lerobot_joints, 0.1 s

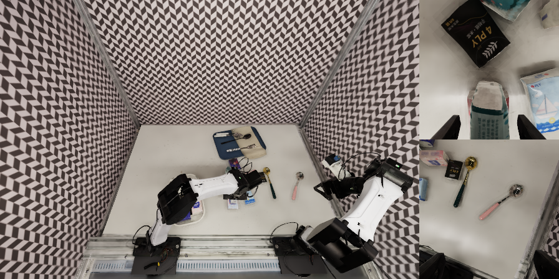R joints -51 67 75 -89 -29 -71, 183 -395 233, 44 20 -88, 38 -92 -2, 89. L joints -63 115 86 -54 -13 -61, 215 -42 58, 25 -1 -97, -3 -100 0, 57. Camera -113 69 885, 63 0 -77, 0 -100 -1
{"right_j1.pos": -50.5, "right_j2.pos": 67.4, "right_j3.pos": 74.6, "right_j4.pos": -88.7, "right_j5.pos": -28.7, "right_j6.pos": -70.6, "right_grip.pos": 100, "left_j1.pos": -63.3, "left_j2.pos": 115.0, "left_j3.pos": 86.5, "left_j4.pos": -54.5, "left_j5.pos": -13.1, "left_j6.pos": -61.0, "left_grip.pos": 64}

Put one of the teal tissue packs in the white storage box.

{"right_j1.pos": -50.5, "right_j2.pos": 67.4, "right_j3.pos": 74.6, "right_j4.pos": -88.7, "right_j5.pos": -28.7, "right_j6.pos": -70.6, "right_grip.pos": 100, "left_j1.pos": -63.2, "left_j2.pos": 115.0, "left_j3.pos": 86.1, "left_j4.pos": -54.3, "left_j5.pos": -12.6, "left_j6.pos": -60.9, "left_grip.pos": 18}
